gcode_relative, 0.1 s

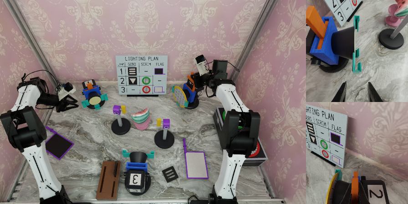R 580 -264 224, 75 43 -50, 49 -87 -1, 8. L 478 354 127, 32 -70 -64, -91 -43 1, 32. Camera -127 -39 879, 63 -1 -77, -1 -100 1

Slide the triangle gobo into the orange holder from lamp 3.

T1 G91 G1 X0.0 Y-0.2 Z-6.1 A0.0 B0.0 C0.0 S0.0
T2 G91 G1 X0.0 Y0.0 Z0.0 A0.0 B0.0 C0.0 S32.3
